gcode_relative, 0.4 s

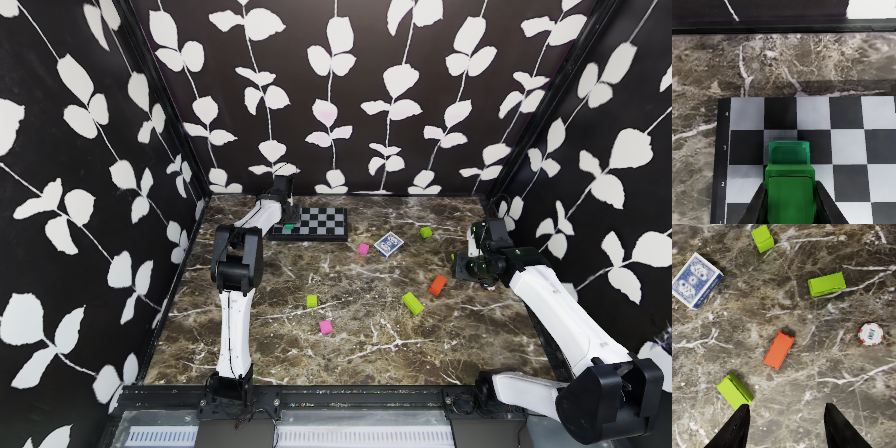R 292 -279 175, 47 -2 -88, -17 -98 -7, 52. L 572 236 69, 55 -1 -83, -1 -100 1, 31. Camera -136 81 884, 64 -1 -77, 0 -100 2

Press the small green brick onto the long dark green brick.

T1 G91 G1 X0.0 Y0.0 Z0.0 A0.0 B0.0 C0.0 S51.9
T2 G91 G1 X0.2 Y0.0 Z0.4 A0.0 B0.0 C0.0 S16.5
